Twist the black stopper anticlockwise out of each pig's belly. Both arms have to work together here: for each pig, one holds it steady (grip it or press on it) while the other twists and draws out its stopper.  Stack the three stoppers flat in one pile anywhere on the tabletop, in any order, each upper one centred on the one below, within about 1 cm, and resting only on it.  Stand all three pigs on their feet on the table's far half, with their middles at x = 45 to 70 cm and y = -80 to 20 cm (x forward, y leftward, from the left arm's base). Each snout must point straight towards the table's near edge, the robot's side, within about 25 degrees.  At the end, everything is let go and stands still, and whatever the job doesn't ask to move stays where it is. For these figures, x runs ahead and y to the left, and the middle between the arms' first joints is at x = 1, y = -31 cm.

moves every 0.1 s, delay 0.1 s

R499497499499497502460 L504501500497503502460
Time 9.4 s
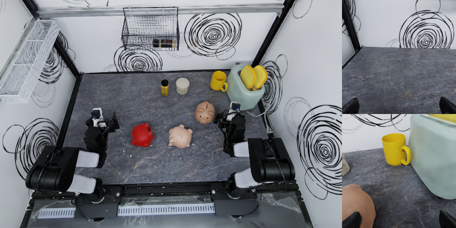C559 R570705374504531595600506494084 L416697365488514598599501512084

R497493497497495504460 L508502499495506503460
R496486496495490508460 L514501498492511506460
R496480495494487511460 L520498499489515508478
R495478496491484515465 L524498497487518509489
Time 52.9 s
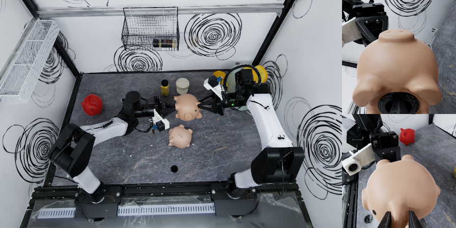C559 R528659354411543512524523594022 L506667356599502514502596474001

hold
hold
L500499499481501498500
L500499499460501496500
L500499499441501494500
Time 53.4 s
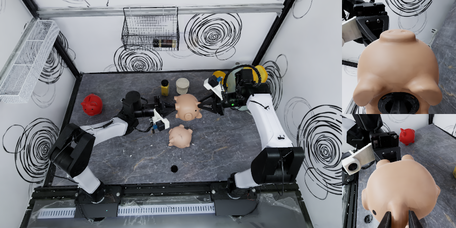C559 R528659354411543512524523594022 L506667356599502514504593463001

L500499499430501493500
L500499499424500492500
L500500499422500492500
L500499499427500492500
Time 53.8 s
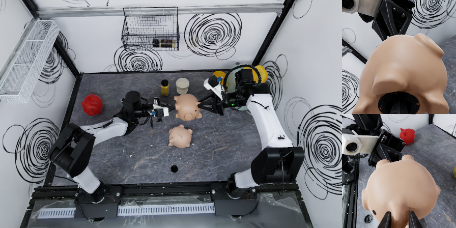C559 R528659353411543512524523594022 L506667356599501514512549414001

L500499499434500493500
L500500499447500494500
L500500499457500495500
L500500499468500496500
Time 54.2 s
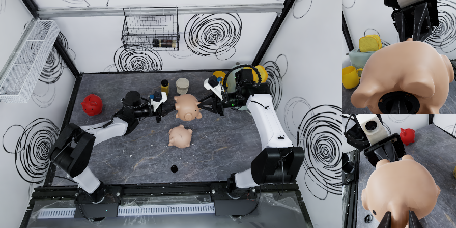C559 R528659353411543512524523594022 L506667356599501514514495401001

L500500499474500497500
L500499499479500498500
L500500499481501498500
L500500499482501498500
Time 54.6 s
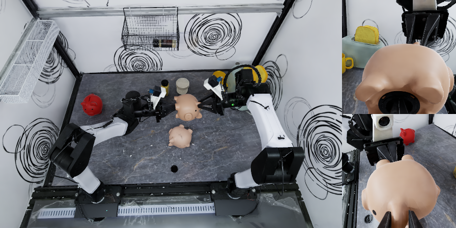C559 R528659353411543512524523594022 L506667356599501514514471405001

L500500499482500498500
L500499499482500498500
L500500500500500500500
L500500500500500500500
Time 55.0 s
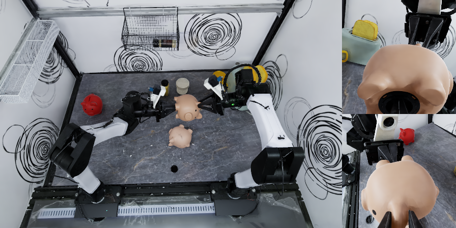C559 R528659354411543512525525593022 L506668356599501514513463408001

hold
hold
hold
L498500500502500500500
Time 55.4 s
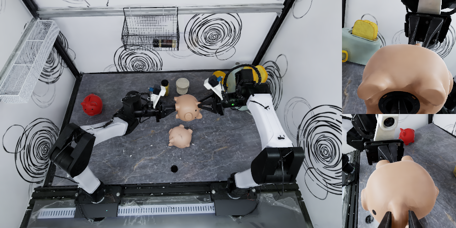C559 R528659354411543512524524594022 L506668356599501514513464408001

L496500500504500500500
L492500499503500500500
L488500499
L483500498
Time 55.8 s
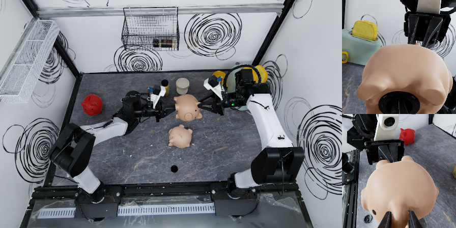C559 R527659353411543512523522595022 L506668356599501513512466407001

L479500497
R504504504499501497490 L475500496
R508508508500502493490 L471501497
R514515516502503485490 L470503501496497503500
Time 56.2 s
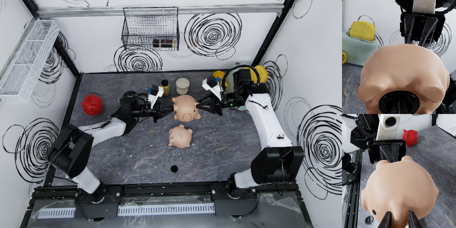C559 R525658353409542509520523595022 L503667354599500511510466406001

R521520523503504478490 L471503503493496506500
R525524526503504474490 L481506499490496510500
R528528525502504473490 L489511496487496513500
R531530523501504472490 L494516492486496516500
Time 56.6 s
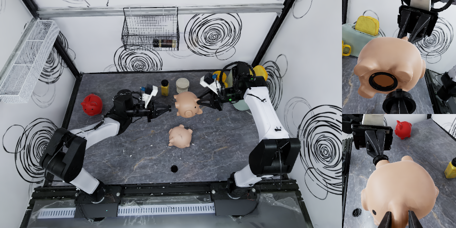C559 R528662361417554513523511597022 L497668354599508512514459410001

R533529523501504471490 L497521490486495519500
R534528523501504470490 L500527482487494522500
R536527524501504470490 L502532476487494525500
R536527522501503470490 L501536472489495527500
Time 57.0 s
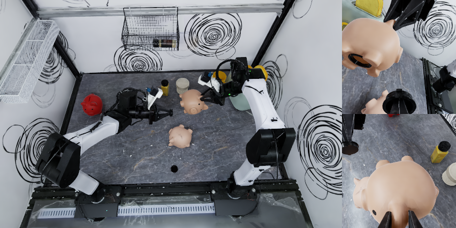C559 R535669371433572518525499597022 L501675347595529510524450417001

R535526521501503471490 L499537472491495528500
R529521513500503476490 L494529481494495522500
R529519513500502477490 L492529480496496522500
R530519514500502476490 L493528478497497522500
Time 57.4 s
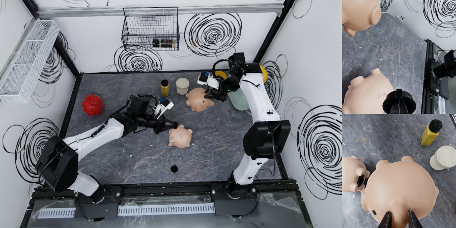C559 R540673376445581520523492597022 L504684339588548506534448421001

R527516513500502479490 L493521482499497519500
R528518513500502477490 L495522478500498520500
R530518514500502476490 L493526477500498523500
R528514512500503479490 L492522483501498520500
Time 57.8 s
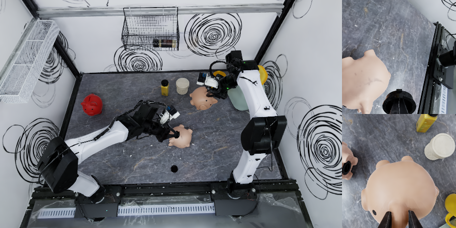C559 R543677382458588522519485597022 L506690330578563503541453422001

R529516513501503477490 L492526480501500522500
R531517514501502475490 L490532479500500525500
R527512512501502478490 L488529486500499521500
R528513513501502477490 L487530482501500523500
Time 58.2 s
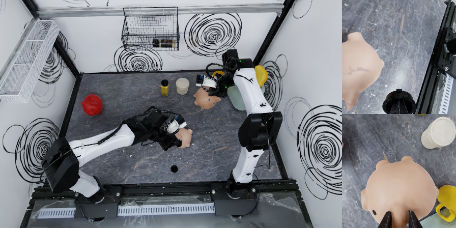C559 R547682386471593523515481597022 L509695321566576499544460419001

R530513514502503474490 L485531482502501525500
R530515516503502472490 L486531481503503528500
R530516517504502470490 L484533477503504529500
R529515516504502469490 L478531482504505530500
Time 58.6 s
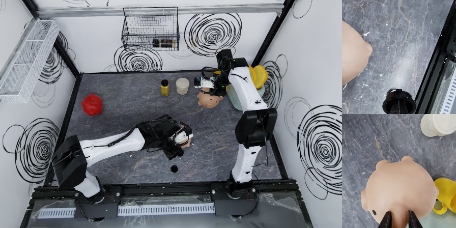C559 R549686389487596524508476597022 L510703313549587496546471416001

R529513515505502469490 L474529485504505531500
R527514512504502468490 L472525489505506531500
R526514509504502469490 L470522492506507530500
R525513505502503474490 L470516496505506524500
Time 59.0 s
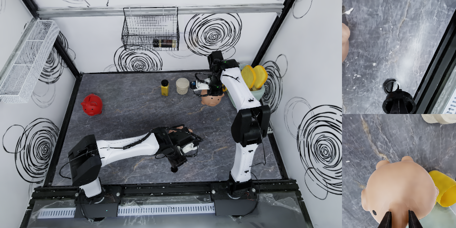C559 R550689393506595530498470595022 L510709307526596496544484411001

R524513502502504475490 L468513500505506523500
R523512502502504476490 L468511502505507523500
R521511501502504477490 L471510503505507522500
R520510501502504481490 L473511502504505518500
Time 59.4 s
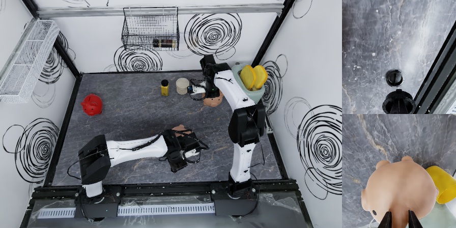C559 R550693394519593532491469595022 L507712306511599497539493408001

R522509501502505485490 L474511503503503514500
R523509500502506487490 L477511504502501511500
R522508500501506488490 L479513504502501509500
R521505500501506489490 L480513504501500509500
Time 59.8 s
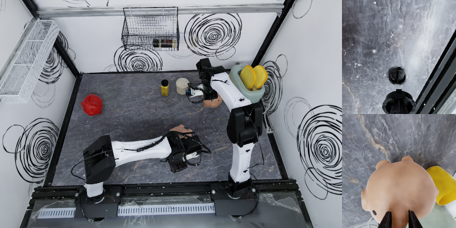C559 R550696394523592533490469594022 L506713306507600499537496407001

R521502500501505489490 L479512503501500509500
R520502499501505489490 L479511503501500509500
R520502498500505490490 L479510503501500508500
R520502498500505490490 L480509503501500508500
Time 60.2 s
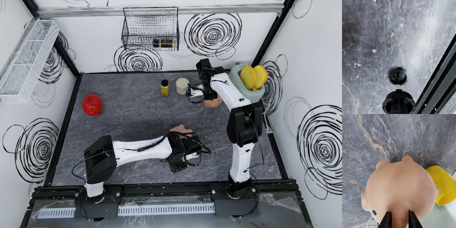C559 R550696394523591534490468594021 L505714306506600499537497407001

R520502498500505490490 L480509502501500508500
R519502498500505490490 L483507502501500507500
R517501498500504492490 L487504501500500505500
R513499499501504494490 L491502501500500504500
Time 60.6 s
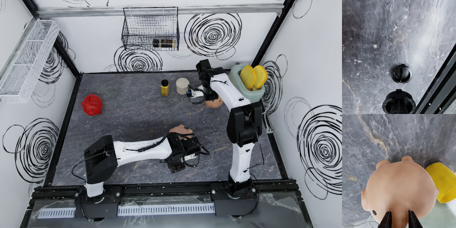C559 R553697394528590533489469594021 L502716306501600500536499407001

R509498499501503496490 L495500501
R505498500501502498490 L497500501
R503498500
hold
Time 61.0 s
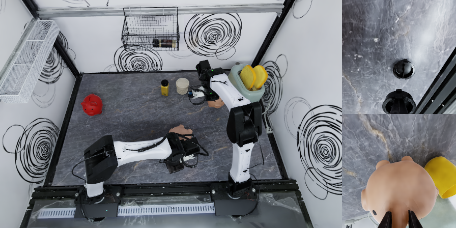C559 R554697394532589533490468594021 L501716306499600500536500407001

hold
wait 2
R500503500 L505511498
R499506500 L508521496
R499506500 L508520496
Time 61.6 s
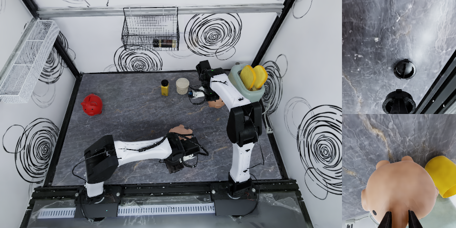C559 R555698393533589532490469595021 L501718306498600500536500407001

R498505502 L508520496
R498505503 L510517497501499497500
R498505502 L510513497501499496500
R498507502 L508511497501499497500
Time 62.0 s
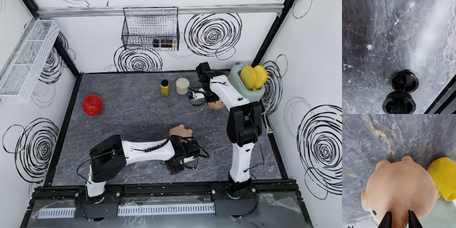C559 R555700393533589532490470595021 L501724306497600499536500407001

R498507502 L507508498
R497508503 L507506498
R497508503501499501490 L506506497
R497506503 L505505497
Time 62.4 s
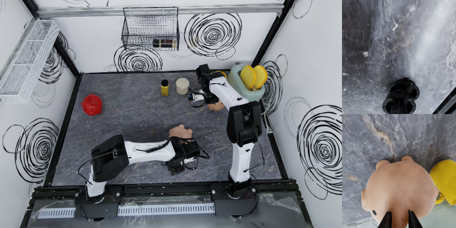C559 R555703393533589532490470595021 L502726306498600500536500407001

R497507503 L504504497
R497508503 L504503497
R497508502 L504503497
R497506502 L503503497
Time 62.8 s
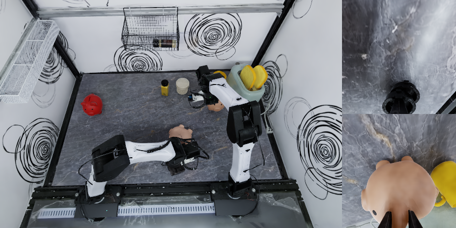C559 R555705393533589532491469595021 L502727306499600500536500407001

R497504502 L503504497
R497503502 L503504497
R497502502 L501504497
R498503502 L501504497
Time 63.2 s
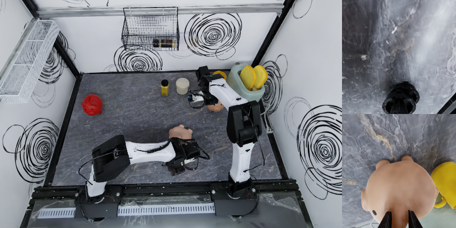C559 R555705393532589533491468594021 L502727306499600500537501407001

R498503501 L501504497
R498502500 L501504497
L501504497
L501504497
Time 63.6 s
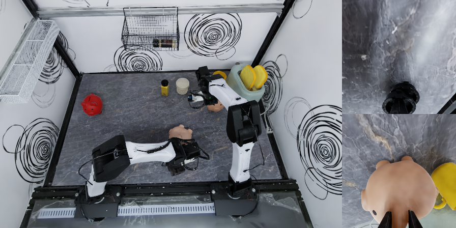C559 R555706394532589533491468594021 L502727306498600501537501407001

L501504497
L501504498
L501504498
L501504498
L501504498
L501500498
L501496498
L502495497
L504495495
L505495496
L505496496
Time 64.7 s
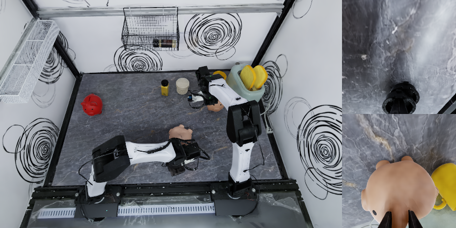C559 R555706394532589533491469594021 L503727306498600501537502407001

L505497497
L504498499
L504499500
L504500500
L504500499
L503501499
L503502499
L503503499
L502502499
L502502499
L502502499
L502502499
L502502499
L502502499
L502502499
L502502500
R500499500501499500515 L502502500499500500514
R500499500501499500515 L502502499499500500507
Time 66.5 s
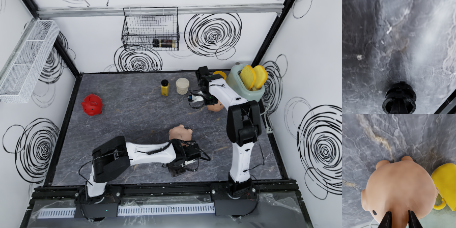C559 R555706394532589533490469594022 L503727305498600501537501407004

R500500500500499500513 L502501500
R501498500
R499494498 L502497501500500499500
R497489497 L504492502501500497500
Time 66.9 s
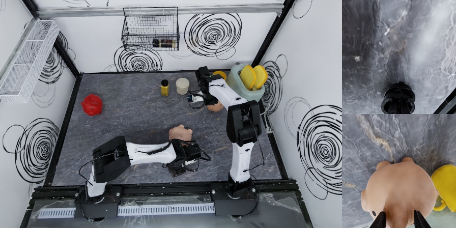C559 R554706394531589533489469594035 L503727305499600500537501407005

R494482495 L506484503502500495500
R493475493 L508476503502500492500
R488462489504502504500 L508460508505497486500
R484453486506504508500 L507445512508494480500
R483448480507506513500 L497432522511491476500
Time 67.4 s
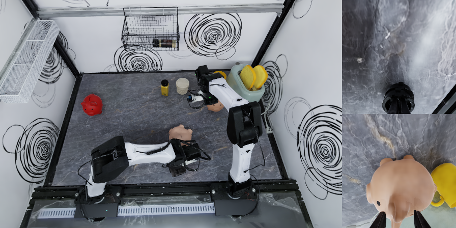C559 R553700391530589534490468594035 L504723305506600502538500407005

R482447476508507516500 L489427531512489474500
R483450471507507517500 L479432541513488475500
R482454468506508518500 L473439545514487476500
R483461467505507517500 L475451542515489477500
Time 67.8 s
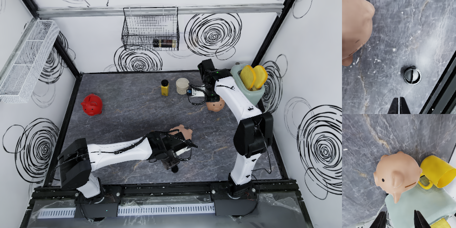C559 R549682384518589541501458591035 L498705314528595514550498413005

R484467467504507517500 L479460539516490478500
R488479473502506513500 L488469531514494483500
R489483476501506512474 L496477526514495484529
R490486480500505510474 L502483521513496485529
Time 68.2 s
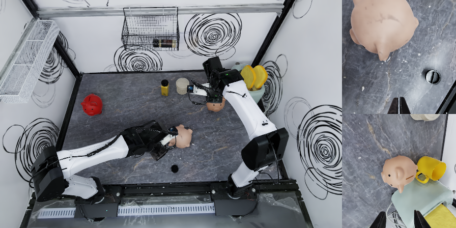C559 R546671375507589546512454588016 L491701323541587527559498419026

R490487481500504510486 L502486519513496486515
R490487483500504509500 L504483519513495486500
R492489486501503508500 L505478519512495487500
R492491489500503506500 L506478517511496489500
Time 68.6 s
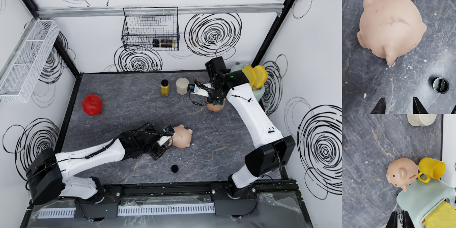C559 R545667371502588547517454587008 L491704324545583532560498420033

R493492491500503506500 L506478516509497491500
R493493491500503505500 L506481514508497493500
R493491492501503505500 L504484513507497494500
R493488493502502505500 L504487512506498495500
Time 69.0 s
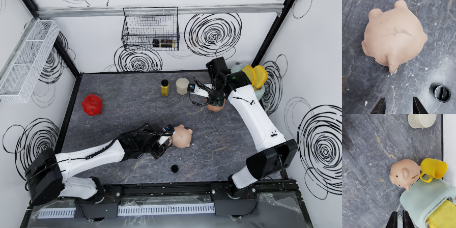C559 R544666369500589546520454587008 L492702326548580536561499421033

R494488493502502506500 L503490511505498496500
R494490495502502505500 L502491510505498496500
R495492497501502504500 L501489509505498497500
R495495498501502503500 L500488508505498497500
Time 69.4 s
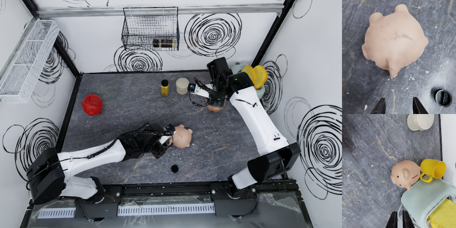C559 R544664367498588547522454586008 L493703327549580536561499421033

R495496499 L500487509505498497500
R495495500 L500486509505498496500
R496495500 L500487508505498497500
R496495500 L500488507504498497500
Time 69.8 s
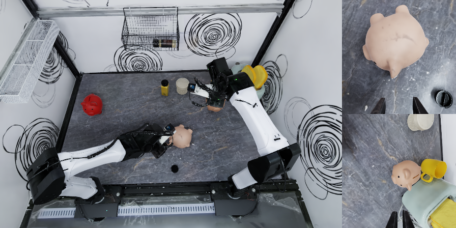C559 R543664367498588547523455586008 L493703328549579537562499421033

R497495501 L500489505503499497500
R498496501 L500490503503500498500
R499497501 L500492502
L501496500
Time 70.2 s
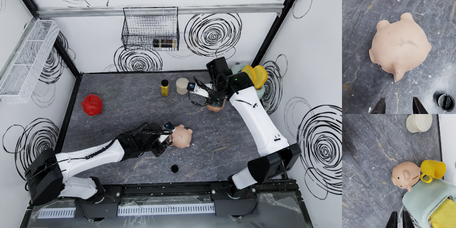C559 R542663367497588548524454586008 L493700329550577540563500422033

hold
hold
hold
hold
L507508505
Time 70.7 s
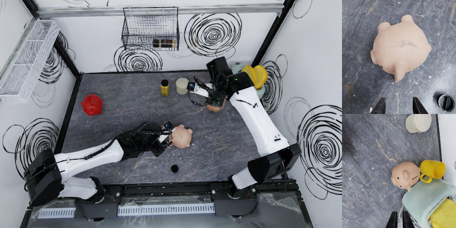C559 R542663367497588548524454585008 L493700329550577541563500422033

L512515510500499500500
L516521512
L514519511
L513513511
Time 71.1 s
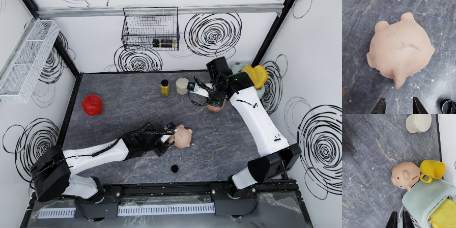C559 R542663367497588548524454585008 L496706331548578540563501422033

L513508511
L512508510
L510508510
L510506510
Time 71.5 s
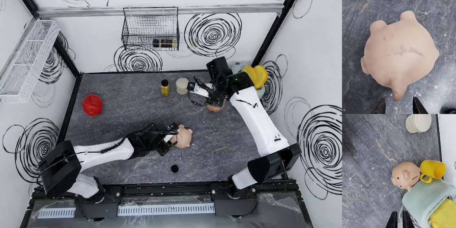C559 R542662367497588548524454585008 L498709333549577540563501422033

L510505510
L510505509
L508505508
L506504507
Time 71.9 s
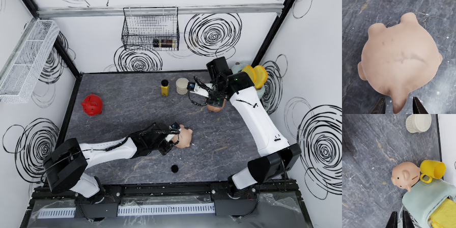C559 R542662367497588548524454585008 L500711335549577541563501422033

L505502506
L504501505
L504501505
L503501505
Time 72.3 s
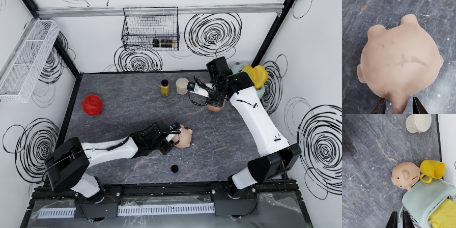C559 R542662367497588548524454585008 L500711335550577541563501422033

L503502505
L502502503
L502501501
hold
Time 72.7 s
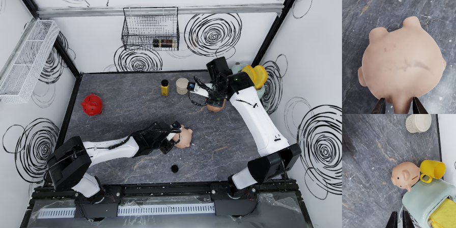C559 R542662367497588548524454585008 L501711336549577541563501423033

hold
hold
hold
hold
L500501499500500500467
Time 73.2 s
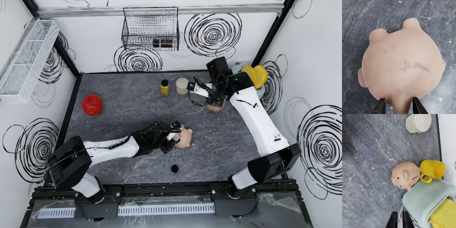C559 R542662367497588548524454585008 L501711336549576541563501423027

L500501499500500500467
L500501499499500500480
L499501499499500500480
L499501499500500500479
L499495499
L499488500
L499477499
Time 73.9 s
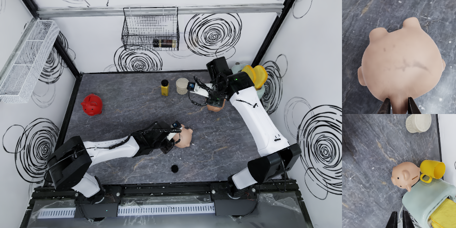C559 R542662367497588548524454585008 L501711336549577541563501423022

L500466499
L498463500507505497490
L495464501513510493490
L490470500518514492490
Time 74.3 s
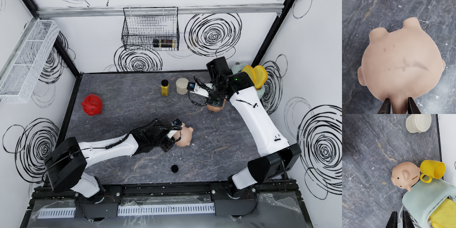C559 R542662367497588548524454585008 L501703337551575542561503421022

L487477501520516492490
L489477502522518491490
L492472503523520489490
L493469504525521488490
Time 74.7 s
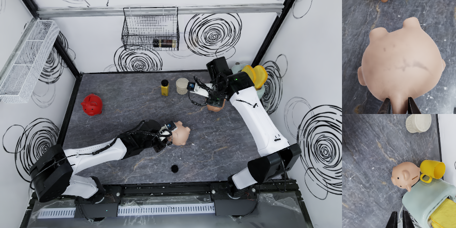C559 R542662367497588548524454585008 L494702337559567545550514415022

L494467503525521487490
L493468502526522487490
L492468500526522487490
L491468499526523487490
